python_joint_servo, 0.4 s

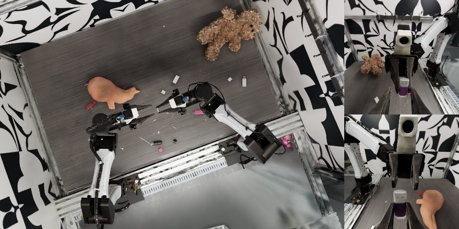R joints 25 84 44 43 -65 0, 261 -9 275, -1 100 1, 100 1 3, 16. L joints -20 81 52 27 71 3, 267 31 300, -5 -100 -4, -100 4 2, 29. Camera 172 -28 1389, 5 -1 -100, -34 -94 0
right.servo_j([0.440, 1.473, 0.772, 0.744, -1.127, 0.007])
right.gripper.move(0.016)
left.servo_j([-0.350, 1.417, 0.908, 0.471, 1.243, 0.044])
left.gripper.move(0.029)

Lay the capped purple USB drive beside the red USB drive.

right.servo_j([0.440, 1.457, 0.771, 0.685, -1.122, 0.009])
right.gripper.move(0.009)
left.servo_j([-0.347, 1.401, 0.889, 0.457, 1.251, 0.049])
